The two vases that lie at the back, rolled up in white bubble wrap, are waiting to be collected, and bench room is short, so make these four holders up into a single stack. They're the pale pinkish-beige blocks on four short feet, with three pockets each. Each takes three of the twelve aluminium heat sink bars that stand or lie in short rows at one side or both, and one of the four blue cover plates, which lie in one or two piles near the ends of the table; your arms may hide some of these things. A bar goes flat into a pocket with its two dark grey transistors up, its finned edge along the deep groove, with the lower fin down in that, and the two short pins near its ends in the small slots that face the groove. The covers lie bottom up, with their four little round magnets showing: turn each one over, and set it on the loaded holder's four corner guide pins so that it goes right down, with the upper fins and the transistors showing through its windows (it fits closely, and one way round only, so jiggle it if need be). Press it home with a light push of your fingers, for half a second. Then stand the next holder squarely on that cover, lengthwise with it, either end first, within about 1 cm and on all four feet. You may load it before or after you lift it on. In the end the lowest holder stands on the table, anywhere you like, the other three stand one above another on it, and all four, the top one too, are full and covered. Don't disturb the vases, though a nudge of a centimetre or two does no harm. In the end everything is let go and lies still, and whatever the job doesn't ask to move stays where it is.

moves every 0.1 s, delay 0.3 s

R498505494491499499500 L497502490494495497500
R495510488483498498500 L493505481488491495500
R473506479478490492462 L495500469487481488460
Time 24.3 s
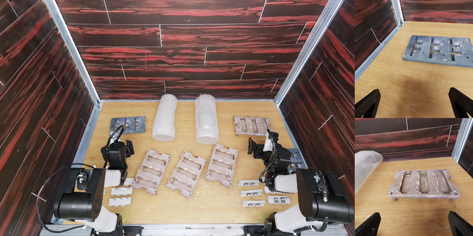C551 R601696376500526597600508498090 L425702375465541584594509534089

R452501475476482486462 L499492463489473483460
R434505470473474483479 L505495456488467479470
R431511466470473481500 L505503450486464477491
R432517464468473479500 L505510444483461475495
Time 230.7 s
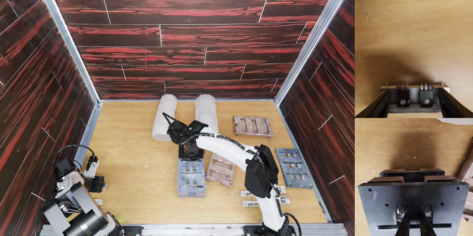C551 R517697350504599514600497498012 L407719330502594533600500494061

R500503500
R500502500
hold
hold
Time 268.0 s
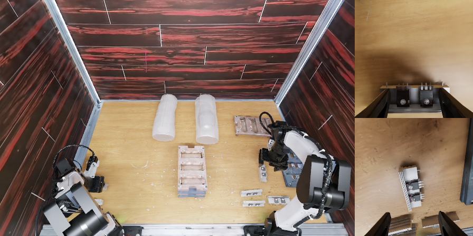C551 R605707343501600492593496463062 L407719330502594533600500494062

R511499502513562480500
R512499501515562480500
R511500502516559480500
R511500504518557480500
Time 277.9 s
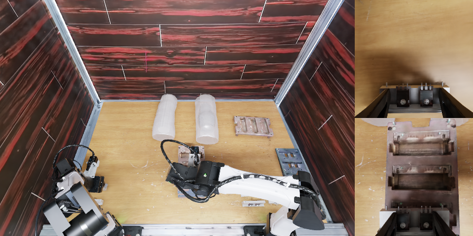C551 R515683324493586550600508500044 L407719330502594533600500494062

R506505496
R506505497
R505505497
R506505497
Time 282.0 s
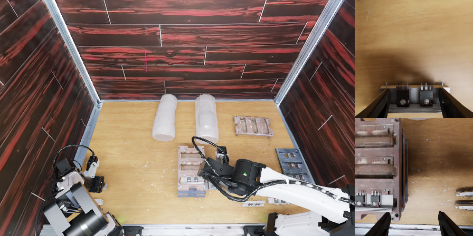C551 R543680320493591542600507500062 L407719330502594533600500494062

R567528485490484496500
R562526487491483497500
R554522489493482497500
R549520492494482497500
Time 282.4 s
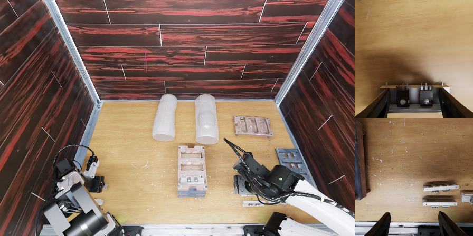C551 R570690317496594533600504500062 L407719330502594533600500494062

R547519494495482497500
R549518498497483497500
R551520499497488498500
R551523500497491499500
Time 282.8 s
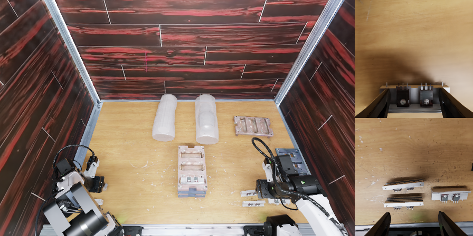C551 R593698314500596526600500498062 L407719330502594533600500494062

R536523501498493501500
R521521503500494502500
R506515504502493502500
R499512503502495503500
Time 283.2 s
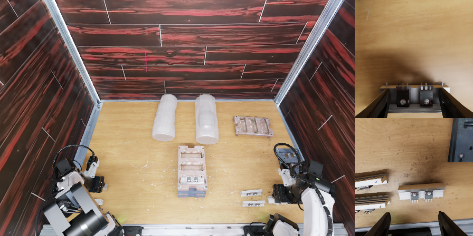C551 R611706310503598518600498494062 L407719330502594533600500494062

R497505504502496503500
R496501504502497503500
R497498504502498503500
R496498504502498503500
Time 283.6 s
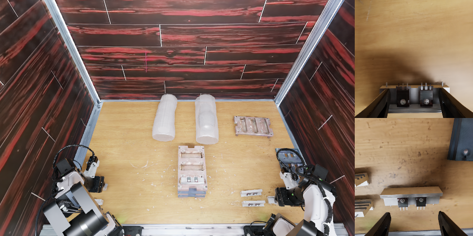C551 R614712309501599515600499498062 L407719330502594533600500494062

R495499503502498503500
R496498503502498503500
R496499502501499503500
R497499501
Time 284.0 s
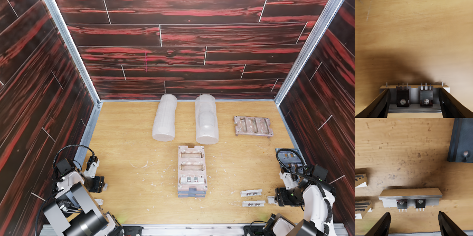C551 R615712310502599516600499498062 L407719330502594533600500494062

R498498501
R499498500
hold
hold
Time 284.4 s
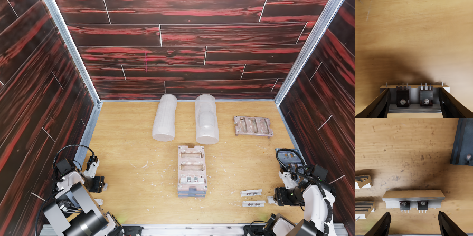C551 R614712311500599517600501500062 L407719330502594533600500494062

hold
R501498501
R502498501
hold
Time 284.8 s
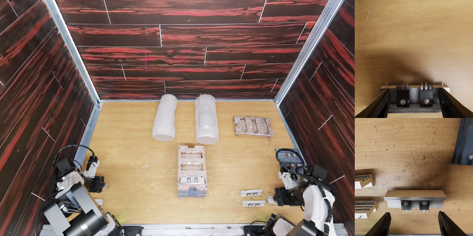C551 R613712310499599517600501500062 L407719330502594533600500494062

hold
hold
hold
R500506499
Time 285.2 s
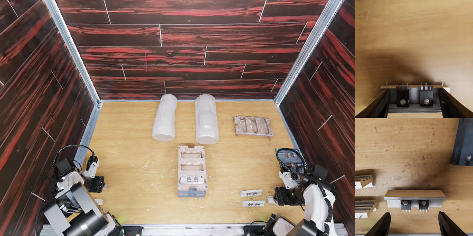C551 R613712311499599517600501500062 L407719330502594533600500494062

R500511499
R500513499
R499516498
R500516498
R500516499
R500513499
R500513499
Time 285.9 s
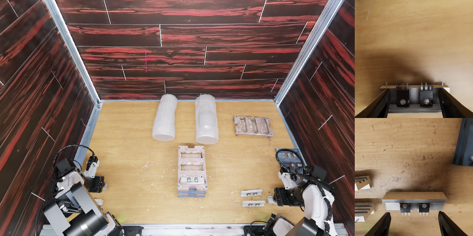C551 R613714311499599517600501500062 L407719330502594533600500494062

R500513499
R499514499
R499511499
R499508499
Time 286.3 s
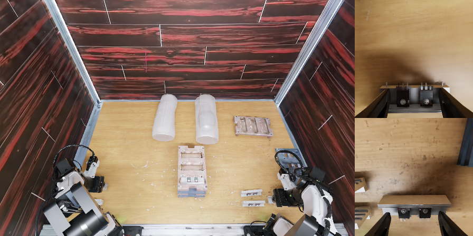C551 R614717310498599516600502499062 L407719330502594533600500494062

R499506499
R499506498
R498506497500499500460
R498506497500499500460
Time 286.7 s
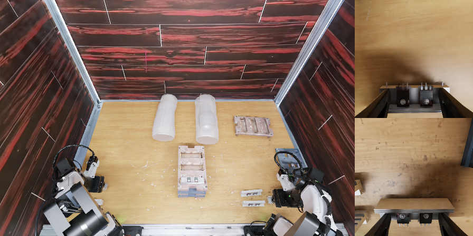C551 R614718311498599516600502499062 L407719330502594533600500494062

R499505498500499500460
R499505498500500500460
R499505498499500500460
R499505498499500500460
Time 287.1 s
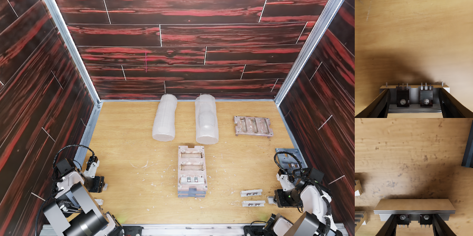C551 R614719311498599517600502500044 L407719330502594533600500494062

R499505498
R499504498
R499504498
R499505498
R499505498
R499505497
R499505498
R499505498
R495494493497498502490
R491483488495496503490
R493469495497487502490
R497457505500478500490
R501460515502466499490
R498471517501457500490
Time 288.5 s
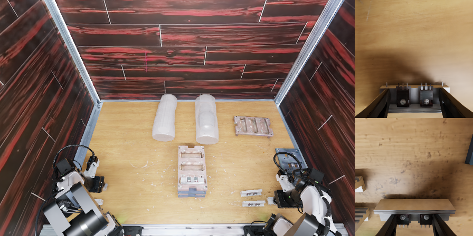C551 R612717309497599515600503502044 L407719330502594533600500494062

R494481517500451501490
R493486516498449502490
R495487519500449501490
R497486523503449500490
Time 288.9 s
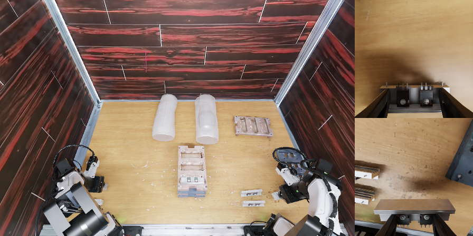C551 R615706314495599516595499532044 L407719330502594533600500494062

R498495525503451499490
R499503526503453499490
R498516520502463500490
R499524517502473501490
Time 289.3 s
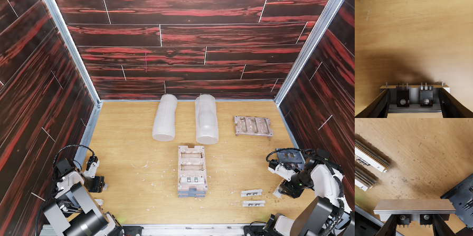C551 R614705321488599510569501572044 L407719330502594533600500494062

R499522511502484501490
R497520504501492501490
R496516502500496501490
R495515501
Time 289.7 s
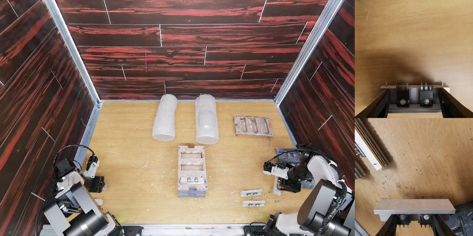C551 R614710326485599505540502592044 L407719330502594533600500494062

R495513499499498502490
R495511497498499503490
R495506497498499502490
R496504498
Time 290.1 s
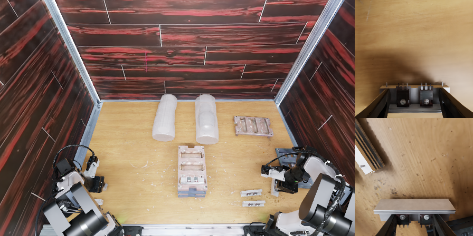C551 R614716326485599504536501593044 L407719330502594533600500494062

R495502498
R495501498
R495501497
R495501497498499503490
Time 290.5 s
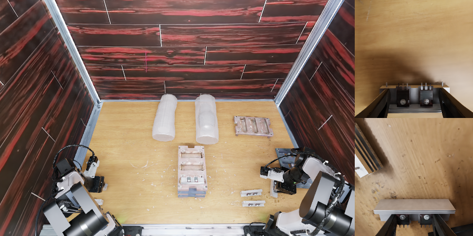C551 R614718326485599504536502593044 L407719330502594533600500494062

R496501496498500502490
R496500497
R496499497
R497499497
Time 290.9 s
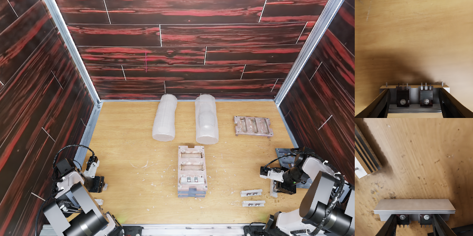C551 R614718326485599504535502593044 L407719330502594533600500494062

R498499498
hold
hold
hold
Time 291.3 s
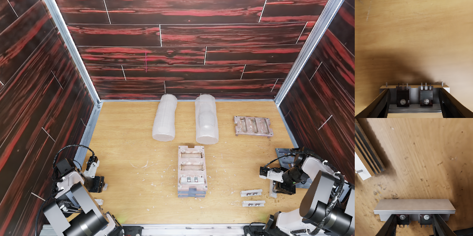C551 R613718326484599503535503594044 L407719330502594533600500494062

hold
hold
R501500500501500500519
R501500501501500500519
R501500501501500500518
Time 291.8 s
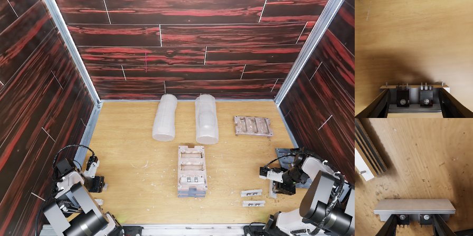C551 R613718325483599502535504594044 L407719330502594533600500494062

hold
hold
hold
hold
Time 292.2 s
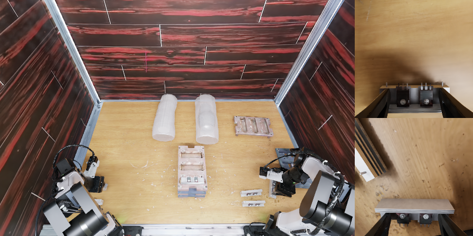C551 R612718325483598502535504594062 L407719330502594533600500494062

R501499500
R501498501
R500492501
R500486500
R500474500499510500500
R501464501498520500500
R504468504500538499500
R504478504502551499500
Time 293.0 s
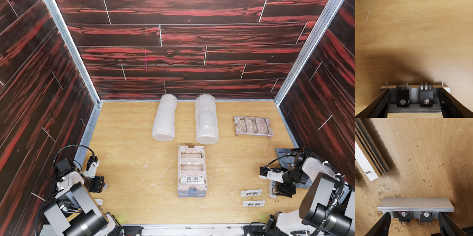C551 R612716325483598503535503593062 L407719330502594533600500494062

R504490501502559500500
R505496499502562500500
R506500500503563499500
R509500501503564497500
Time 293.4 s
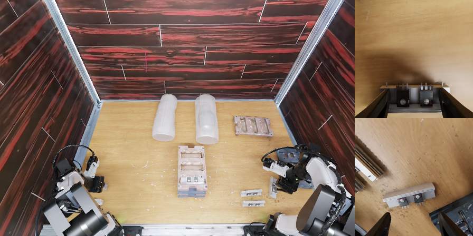C551 R613707327487599511563499578062 L407719330502594533600500494062

R510500503504564496500
R511499504505565495500
R512499503506565495500
R512498503506565494500
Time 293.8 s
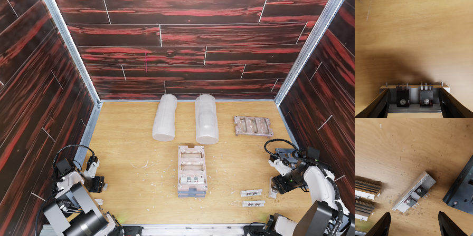C551 R612707324495599517595499531062 L407719330502594533600500494062

R513498503507566494500
R513498504507566494500
R513498503507566493500
R512497502507565493500
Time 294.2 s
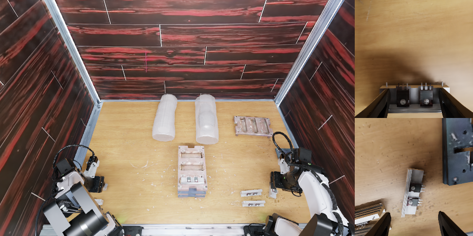C551 R612708323508598517597496474062 L407719330502594533600500494062

R511497502507565493500
R511495502507564492500
R511492504507564492500
R511491505507563491500
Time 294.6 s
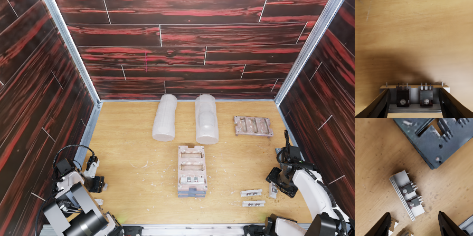C551 R612709322520598510567494426062 L407719330502594533600500494062

R510493507508561491500
R510495508507558491500
R510501508506546492500
R510507508504536492500
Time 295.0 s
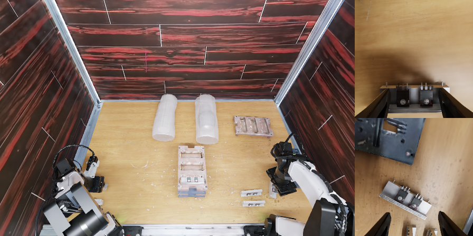C551 R612709323525597499515495401062 L407719330502594533600500494062

R509509504502521493500
R509508503501511493500
R509504504501505493500
R509503502500503494500
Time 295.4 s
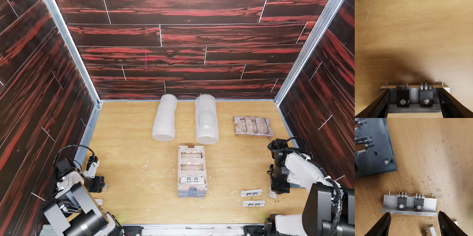C551 R612711323525596489472497404062 L407719330502594533600500494062

R509501502499502494500
R509501502499501494500
R509501502499501494500
R509500502499501494500
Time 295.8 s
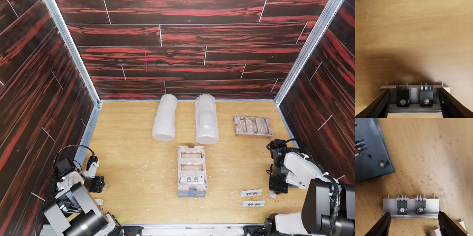C551 R612712324525596489467498406062 L407719330502594533600500494062

R507500502500501495500
R505499502500501496500
R503499502
hold
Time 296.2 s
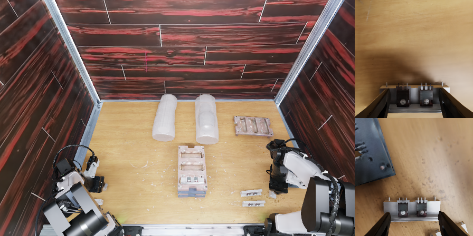C551 R613713324527595488466498406062 L407719330502594533600500494062

hold
R499499501
hold
hold
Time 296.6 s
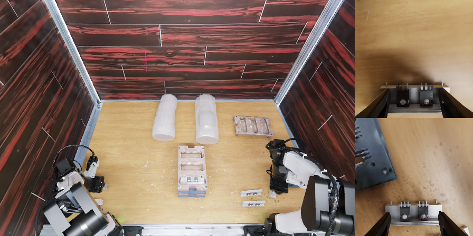C551 R614713324530594487465498406062 L407719330502594533600500494062

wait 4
R498503502
R496507503
R496507502
R498509501
R499511499
R499513497
R499515495
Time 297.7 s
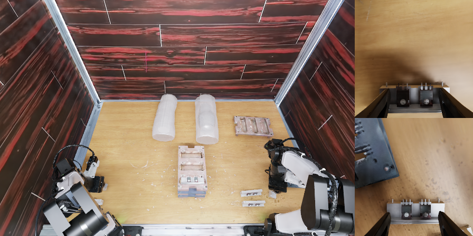C551 R613714325531594488466499406062 L407719330502594533600500494062

R499515495
R499513496
R499509496
R499507496
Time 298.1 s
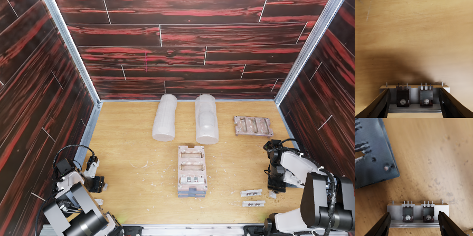C551 R613716326531594489466500406062 L407719330502594533600500494062

R498506495
R498506494
R498506493
R499505494
